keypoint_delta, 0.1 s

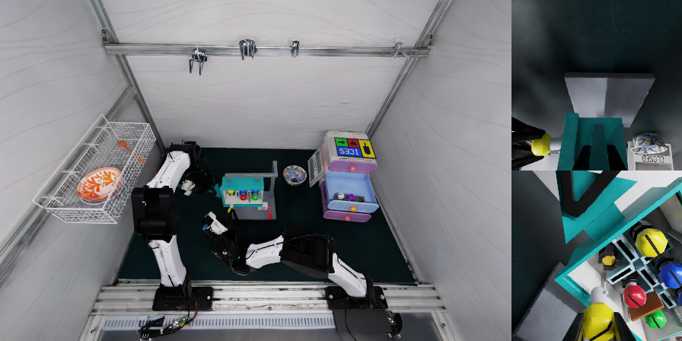R -91 751 405, -2 7 100, 65 -76 6, 24. L -167 721 488, 42 91 -1, -1 2 100, 10. Camera 865, 1 76 64, 100 -1 0

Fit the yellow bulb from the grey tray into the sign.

R494493513513484503502504499 L500500500500500490500500510
